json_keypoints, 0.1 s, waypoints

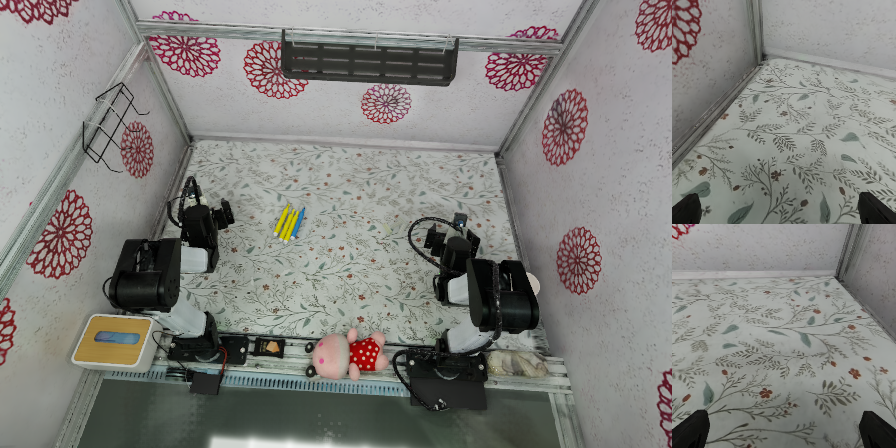R 359 -337 93, 93 -19 -32, -18 -98 6, 93. L 383 382 111, 88 32 -34, 34 -94 1, 93. Camera -193 -28 983, 53 3 -85, 6 -100 1
{"right": {"points": [247.5, -313.9, 131.1, 369.3, -281.7, 89.6, 348.4, -392.6, 96.2]}, "left": {"points": [277.3, 343.4, 151.9, 402.8, 328.6, 111.7, 364.0, 434.7, 110.2]}}

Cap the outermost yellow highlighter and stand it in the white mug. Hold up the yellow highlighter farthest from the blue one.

{"right": {"points": [251.2, -310.7, 135.0, 370.6, -277.5, 87.5, 350.6, -388.5, 94.3]}, "left": {"points": [277.9, 333.4, 151.9, 403.5, 318.6, 111.7, 364.6, 424.7, 110.2]}}
